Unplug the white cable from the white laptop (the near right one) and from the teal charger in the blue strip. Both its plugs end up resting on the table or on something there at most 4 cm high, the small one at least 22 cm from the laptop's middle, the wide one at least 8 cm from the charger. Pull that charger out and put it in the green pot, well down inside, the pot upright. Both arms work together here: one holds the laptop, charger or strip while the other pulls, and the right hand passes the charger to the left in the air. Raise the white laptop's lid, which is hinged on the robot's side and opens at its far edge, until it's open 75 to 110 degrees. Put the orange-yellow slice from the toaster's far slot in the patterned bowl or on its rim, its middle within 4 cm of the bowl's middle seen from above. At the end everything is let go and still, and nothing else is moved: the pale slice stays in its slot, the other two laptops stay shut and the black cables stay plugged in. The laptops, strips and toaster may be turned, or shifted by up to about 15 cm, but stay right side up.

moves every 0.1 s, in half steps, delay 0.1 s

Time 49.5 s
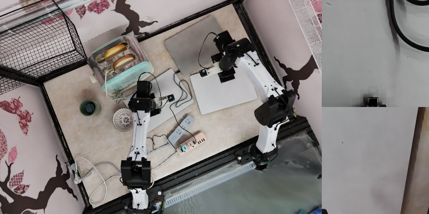C586 R573724309502600492469509595092 L497734269532594507531497405009

L494494501500500500521
L494494501500500502521
L496494500500500502517
L498494500
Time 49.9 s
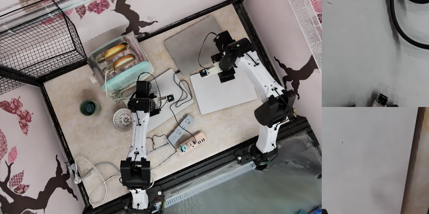C586 R573724309502600492469509595092 L497733269533594508530497405029

L500494500
L500494500
L500494500
L500494500
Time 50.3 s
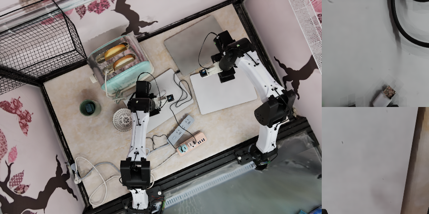C586 R573724309502600492469509595092 L497733269533594508530498405029

L500494502
L500494502
L502496502
L502496500
